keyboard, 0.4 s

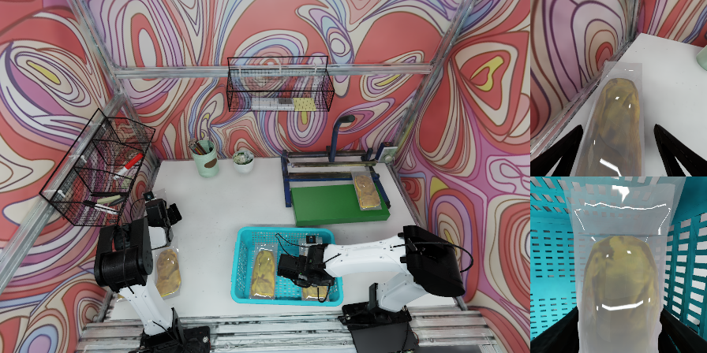R 150 840 300, 14 93 34, 99 -13 -4, 72. L -422 831 532, -43 57 71, 86 0 51, 92. Camera 880, -1 75 66, 100 1 0

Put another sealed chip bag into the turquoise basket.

R> f12 x41
